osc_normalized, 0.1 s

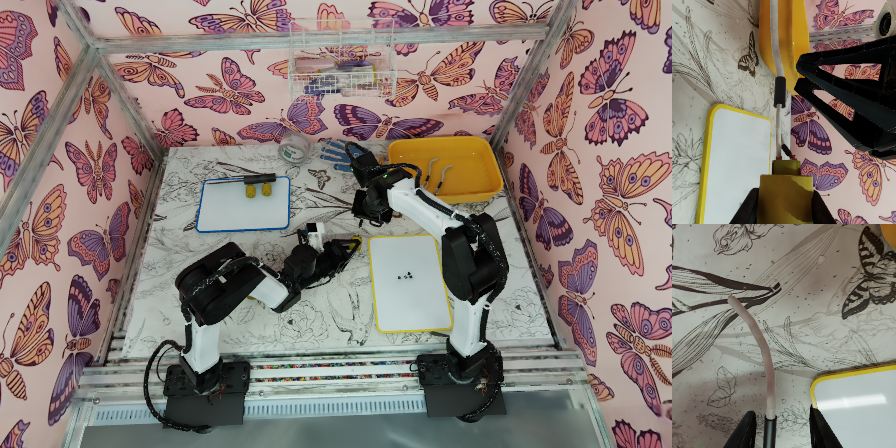R 392 -106 109, 31 9 -94, -24 -96 -17, 33. L 300 -66 98, 56 -81 -19, 1 -22 98, 31. Camera -150 -9 974, 51 -1 -86, -4 -100 -1

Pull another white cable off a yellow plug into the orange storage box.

[0.005, 0.005, -0.014, 0.000, 0.000, 0.000, 0.27, 0.000, 0.000, 0.000, 0.000, 0.000, 0.000, 1.00]
